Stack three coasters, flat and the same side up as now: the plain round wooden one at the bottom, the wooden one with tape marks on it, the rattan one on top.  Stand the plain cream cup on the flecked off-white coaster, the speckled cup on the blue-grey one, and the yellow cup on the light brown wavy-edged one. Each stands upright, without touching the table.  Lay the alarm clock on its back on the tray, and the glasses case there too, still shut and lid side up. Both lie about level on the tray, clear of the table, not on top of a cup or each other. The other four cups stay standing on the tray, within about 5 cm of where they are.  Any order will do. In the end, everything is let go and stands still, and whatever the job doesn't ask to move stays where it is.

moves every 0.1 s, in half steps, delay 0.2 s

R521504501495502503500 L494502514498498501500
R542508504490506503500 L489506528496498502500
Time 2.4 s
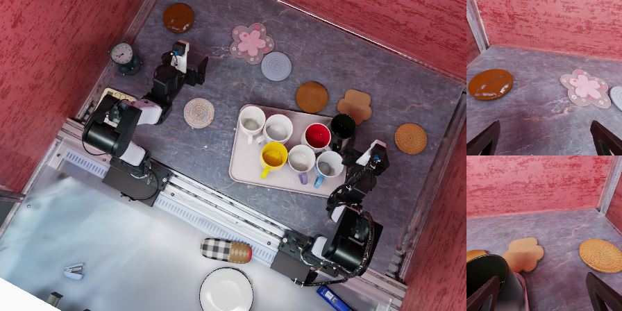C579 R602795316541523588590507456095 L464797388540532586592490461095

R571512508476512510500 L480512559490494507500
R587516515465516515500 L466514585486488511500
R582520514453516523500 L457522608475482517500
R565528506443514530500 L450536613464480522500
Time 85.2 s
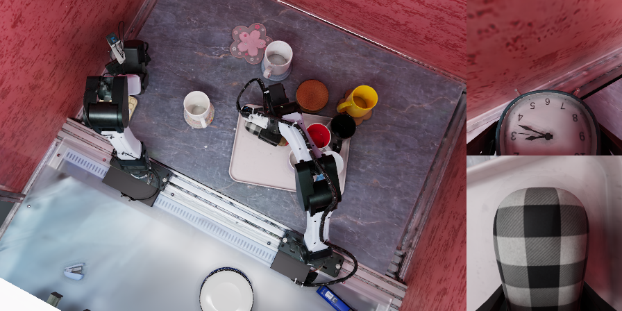C579 R527821330488599506542500591065 L401816396453562563580500560095

hold
hold
hold
hold
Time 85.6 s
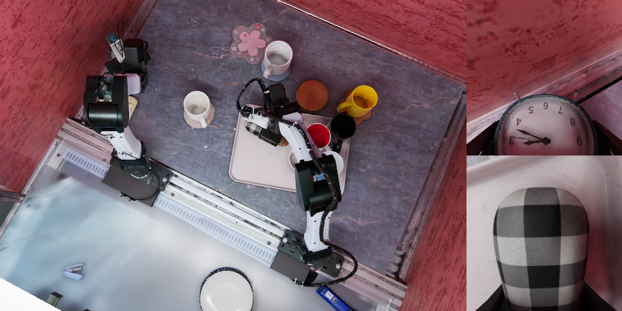C579 R527821330488599506542500591065 L400816396453562563580500560095

hold
R501498502500500500522 L500500500500500500494
R501498502500500500522 L500500500500500500494
R500498500499500498513 L500500500500500500488
L500500500500500500488
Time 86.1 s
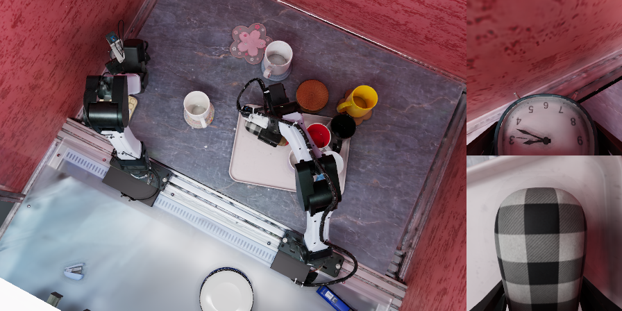C579 R527820331488599506542499591086 L400816396453562563580500560090

R502502495 L500500500500500500488
R502504495 L500500500500500500488
R502504495 L500500500500500500494
R501504497 L500500500500500500494
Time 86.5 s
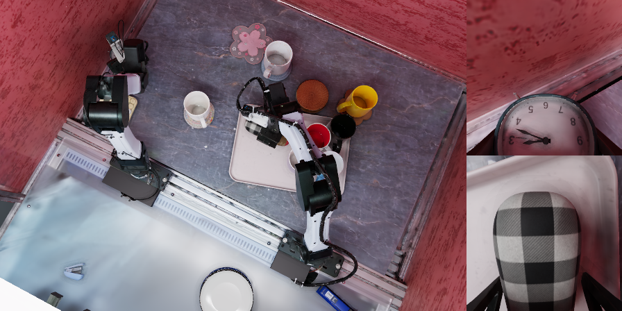C579 R527820331488599507542499591086 L400816396453562563580500560080

L500500500500500500494
L500500500500500500504
R500496496
R502486495
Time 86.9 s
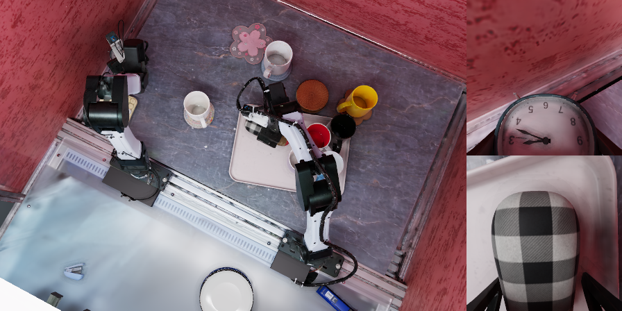C579 R527820331488599507542499591086 L400816396453562563580500560080

R502466495 L500494500
R502448495 L500486500
R501434493 L503470496
R502424490 L505454496
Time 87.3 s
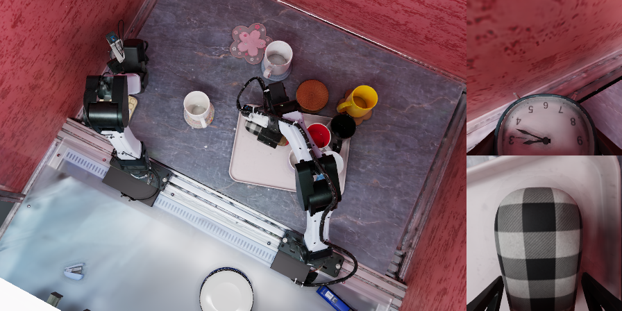C579 R527819330489599505542501591086 L400816396453562563580500560080

R502424490 L512434492
R501428493506500504500 L518414496507500501500
R500446496505500502500 L519414502509500500500
R500462496 L519426502509498500500
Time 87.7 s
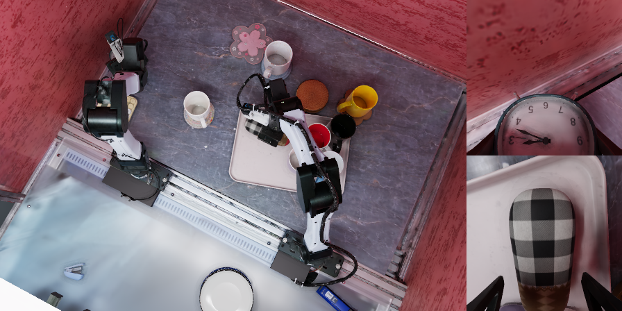C579 R527812330489599504542501591086 L401812394454565560581503559080

R500470496 L512450501507496501500
R499472498505500502500 L504468498507496501500
R500472500506500504500 L500470500510494502500
R498472501506500504500 L498466505512494503500
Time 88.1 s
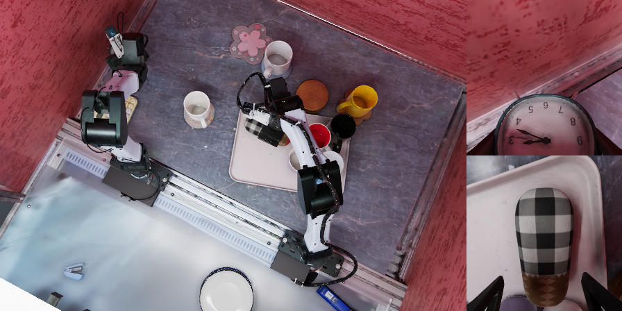C579 R528811329489599503542502591086 L403807394455566560581503558080

R498474501506500504500 L499464507514496502500
R498480501 L500462509515496504500
R500492500 L500466509514496502500
L499476507510496502500
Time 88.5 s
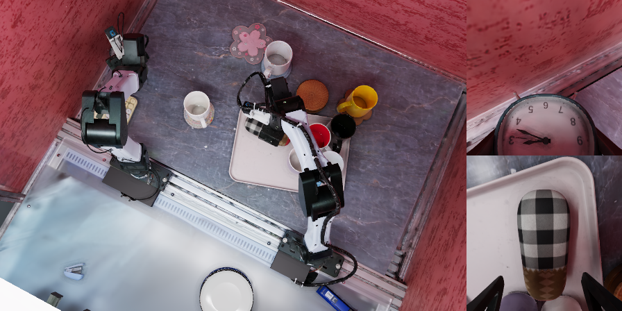C579 R527807329488599506542499591086 L403806393455565560581502559080

R499504498 L498488505507498501500
R499504498 L498494505
R499504498 L501496506
R499504498
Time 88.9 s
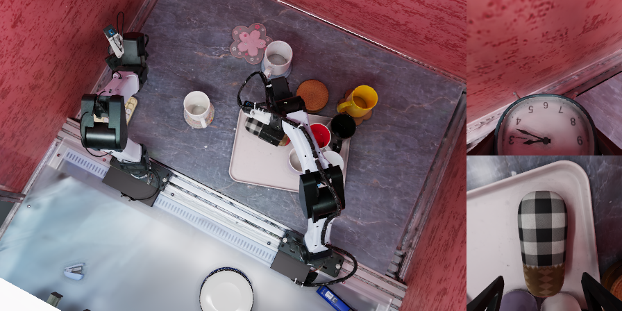C579 R527807329488599506542499591086 L403803394453562562580500560080

R499504498
R499504498
R500504500
R500504500
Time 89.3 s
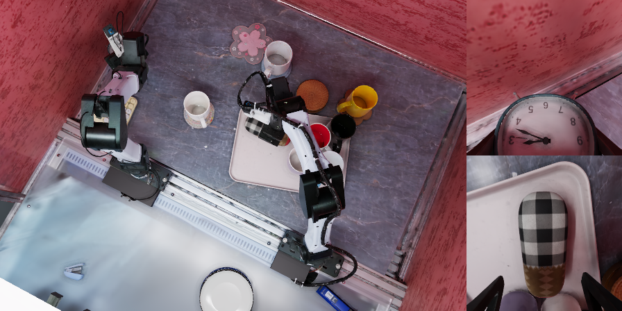C579 R527807329488599506542500591086 L403802395453562563580500560080

R500504500
R500504500
R500504500
hold
R500504500
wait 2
R502504499
hold
R505496496499500498509 L518494487498504501500
R509488491499500498509 L533484475498508501500
R521476483500502500505 L564464449498520501500
R530464474502506499500 L583448424498528501500
R544450463505512502500 L600438405496538502500
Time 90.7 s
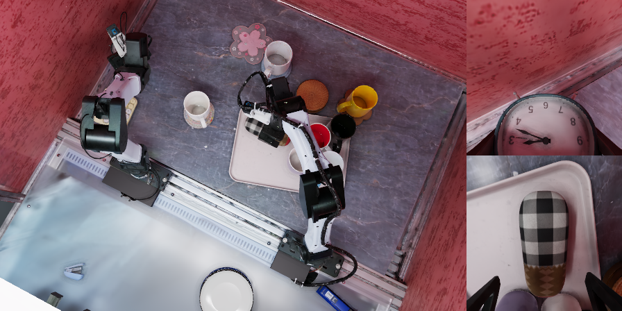C579 R528807329488599505542500591094 L409800393457561567584499555080

R550438456508516503500 L608440397493546503500
R564428444509524505500 L605448387489554505500
R575426435507532505500 L602458380486560509500
R588430424503542505500 L599468374486568511500
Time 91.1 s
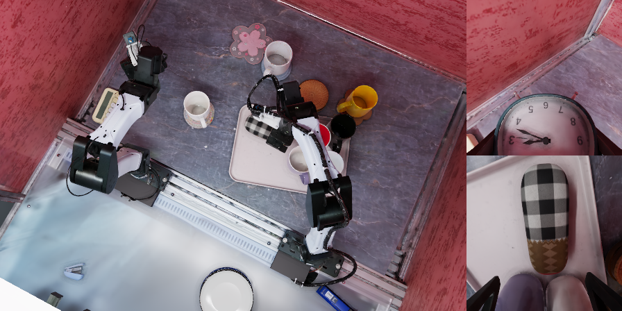C579 R536800323488599508548499587094 L429783380478556580595494531080

R593434417501550506500 L600472372486574513500
R598446413495556507500 L609486376488580512500
R600456407490558507500 L618494381491582513500
R601466406486558507500 L630506393493584512500
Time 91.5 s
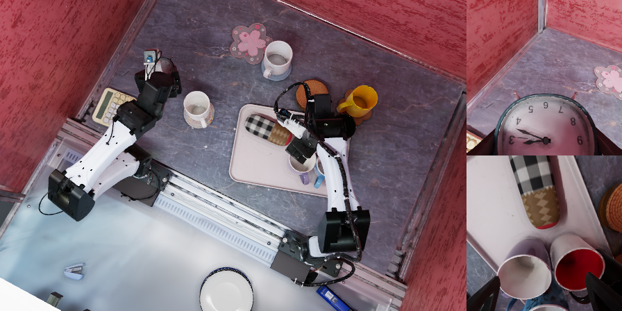C579 R553789312488598513568499573094 L448775361510555583600496491080

R600474405486556509500 L639514402494584510500
R604478412496552506500 L642522413495584509500
R605478418507546505500 L650528416496584506500
R597480433516534501500 L657536415497586504500
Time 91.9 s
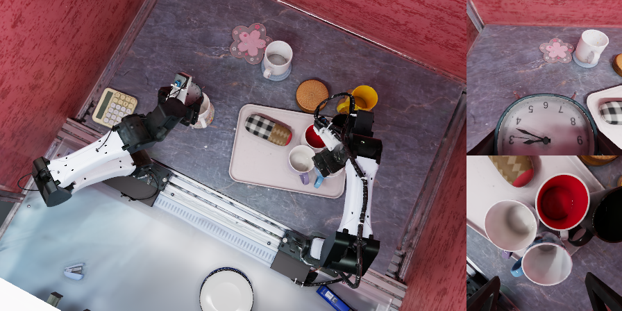C579 R573785299489599513588504547094 L470777343543558569585500447080

R587482447519524498500 L660542409498586501500
R561490466516512497500 L655550403500584496500
R545496478512504497500 L652548397501582488500
R522496494508496498500 L648550393502578481500
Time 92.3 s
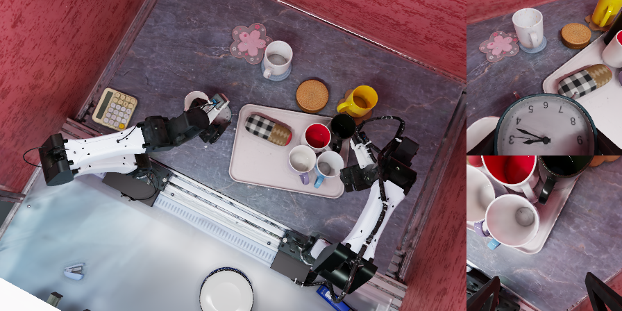C579 R589783287492598520596502526094 L492786330562565544556503417080

R508496503507494497500 L645552392502574477500
R500496504505494497500 L633552393501564475500
R500496504505496497500 L622550399502556472500
R500496504 L595534421500540473500
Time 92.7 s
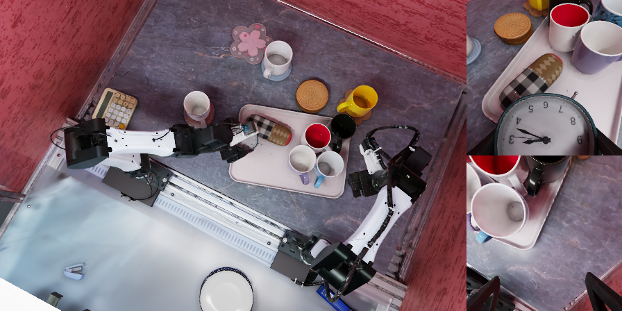C579 R592783286492597522596502527094 L512801314574565518523501403080

R500496504 L572522443501528475500
R499496503 L547496468500516478500
L532482483499510480500
L520480490499508485500
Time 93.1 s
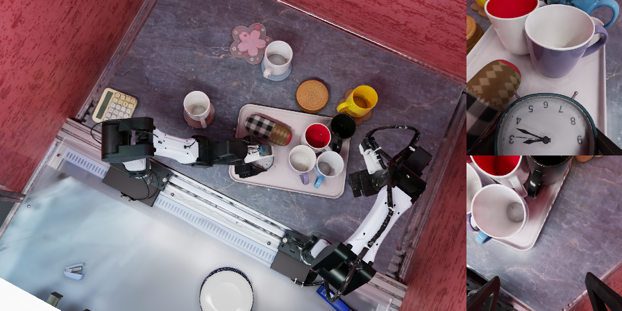C579 R592783287492597523596501528094 L523810304580560506508501400080

L514488491497506490500
L507496492497506495500
L505500491498506496500
L503502492499506498500
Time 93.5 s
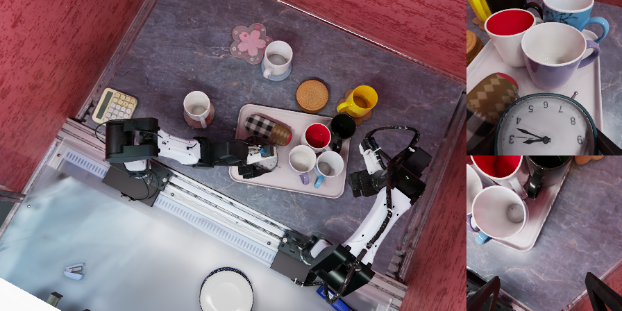C579 R592782287493597524596500528094 L525808304582556506507500400080

L500504496
L499504498
L497504499
hold
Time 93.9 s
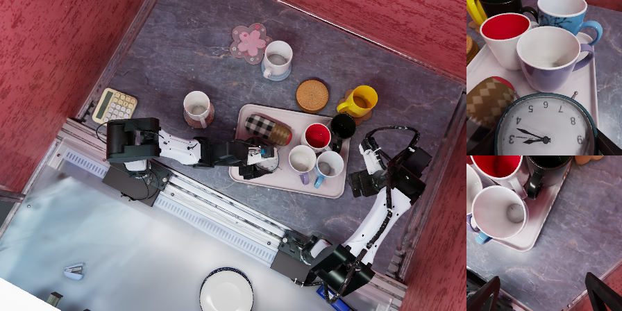C579 R592782287493597524596500528094 L525807303583555504504500400080

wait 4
L501506502499498503500
L501512502
L501522502499498507500
L501528502500498509500
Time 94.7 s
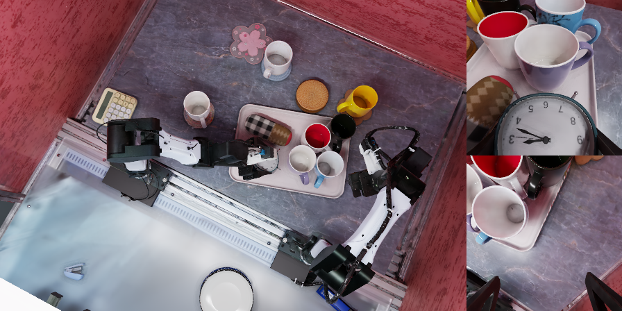C579 R592782287493597524596500528094 L525809303582556503504500400080

L502524504500498509500
L504520503499496507500
L506510504
L508504503499498503500
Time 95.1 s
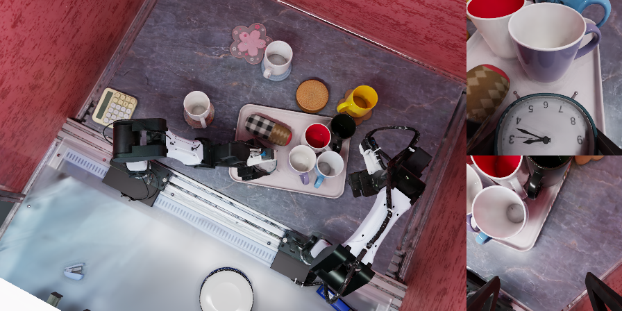C579 R592782287493597524596500528094 L524814303579561503504500400080

L510498502
L511494504
L511492504
L511492504
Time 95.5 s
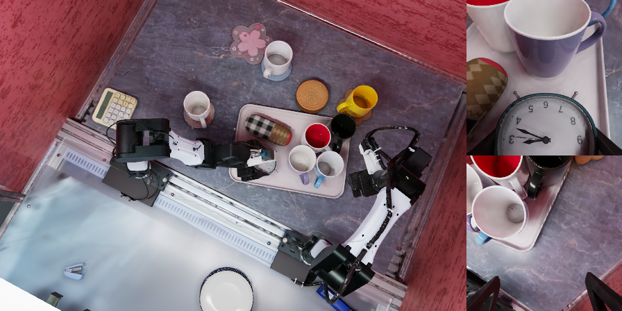C579 R592782287493597524596500528094 L524815303578562503504500400080

L510492502
L510492502
L510494502
L505498502
hold
L496504500
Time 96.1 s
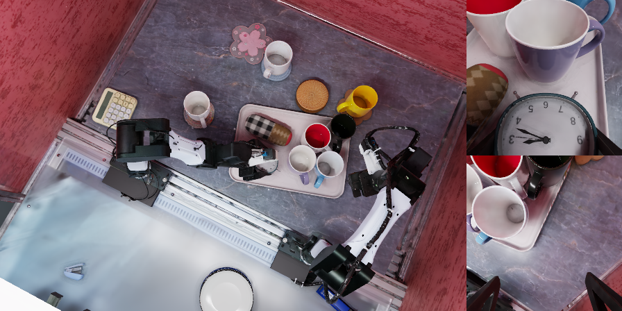C579 R592782287493597524596500528094 L525814303579561503504500400080

L498502501
L498500501
hold
hold
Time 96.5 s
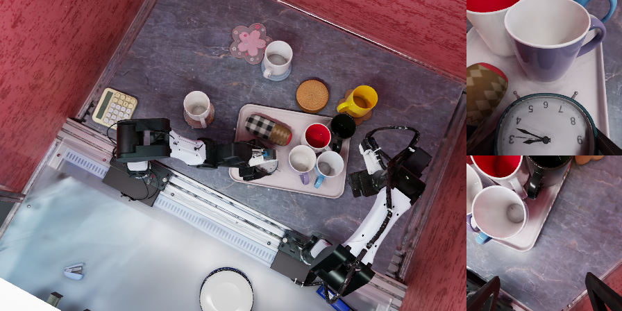C579 R592782287493597524596500528094 L525815303578562503504500400080

hold
L500498500500498500516
L500498500500500500516
L500498500500500500511
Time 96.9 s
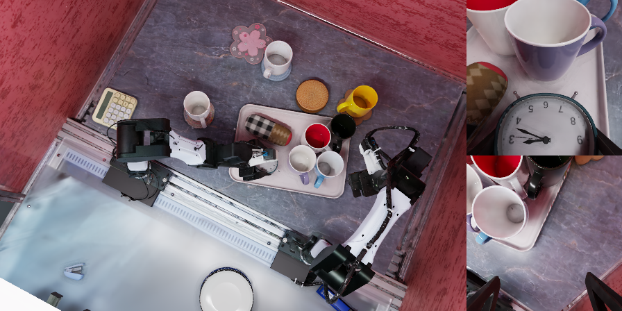C579 R592782287493597524596500528094 L525815303578562503504499400085

hold
L497502499
L496502500
L496502502
L496502502
L493488499
L490474498
L478452500501500497500
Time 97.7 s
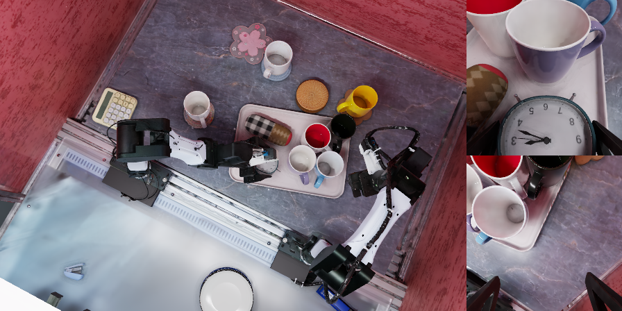C579 R592782287493597524596500528094 L525813303579561503504499400095

L467438500502500495500
L431436509500490496500
L397446517500482500500
L363464544498466514500
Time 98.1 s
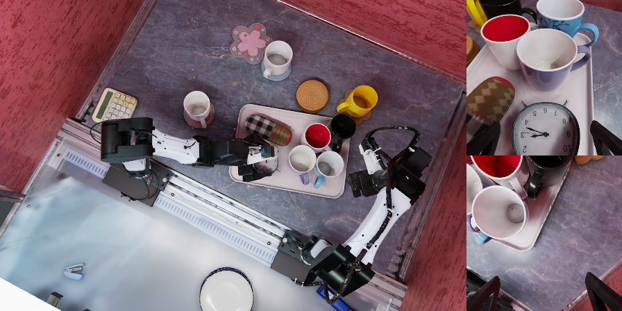C579 R592782287493597524596500528094 L523801303584555504505499400095

L350472566495452527500
L344488591490440543500
L338508612484430559500
L340516624478424564500
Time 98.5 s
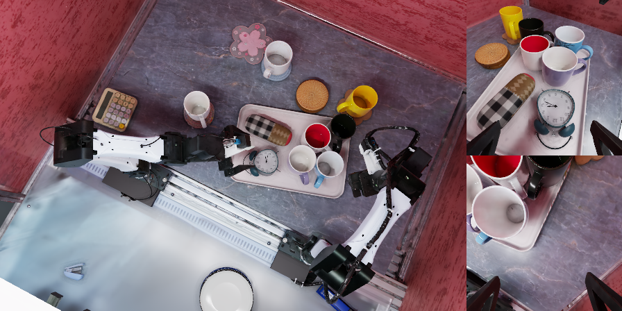C579 R592782287493597524596500528094 L502785313581554521527497404095

L339514622474422561500
L335520618474426552500
L337518612474432542500
L347514601477442531500
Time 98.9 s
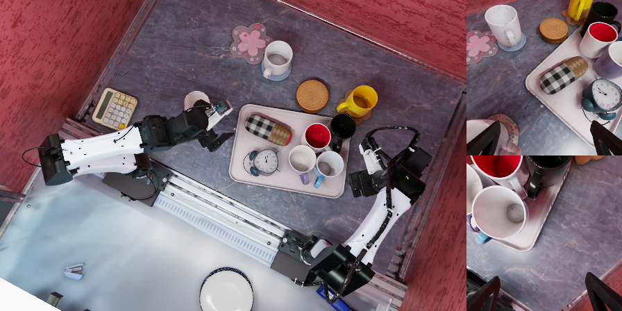C579 R592782287493597524596500528094 L484781333557570542561497421095

L362504587479456521500
L401506557484478517500
L432510538486494511500
L469514510488506508500
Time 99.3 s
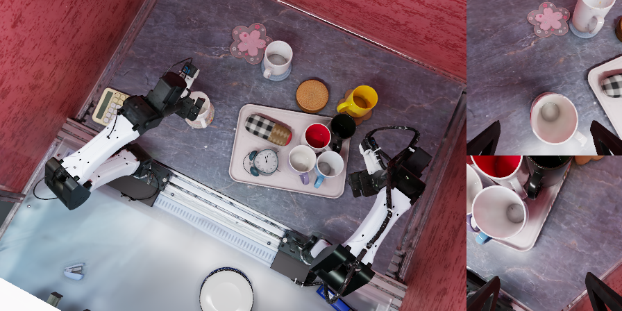C579 R592782287493597524596500528094 L458780353531579553587500450095

L489512496491510504500
L502508490493512503500
L502506490495508503500
L499506494495506503500
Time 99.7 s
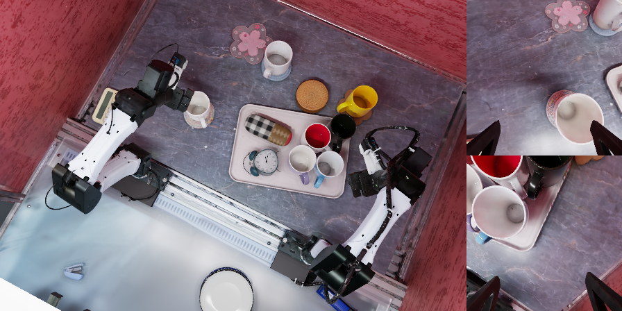C579 R592782287493597524596500528094 L456781355530581551586500449095

L497506495495504503500
L498504496
L498502496
L499502498
